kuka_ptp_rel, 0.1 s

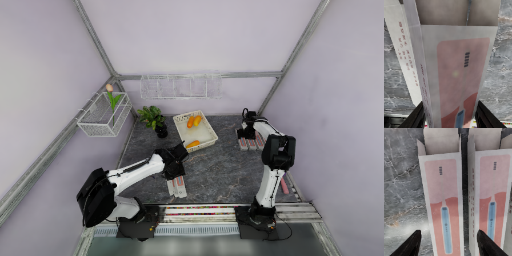R joints -5 125 101 -54 3 -2, 465 -356 56, 21 -7 -98, -8 -100 5, 72. L joints -44 85 56 -55 2 -61, 184 114 77, 3 -10 -99, 29 -95 11, 55. Camera -47 22 791, 64 1 -77, 1 -100 0

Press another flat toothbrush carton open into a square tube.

R: PTP_REL {A1 0.19, A2 -1.03, A3 -1.33, A4 0.19, A5 0.22, A6 2.05}
R: GRIP(72.2)
L: PTP_REL {A1 -1.52, A2 1.69, A3 1.74, A4 0.17, A5 0.32, A6 2.59}
L: GRIP(54.4)
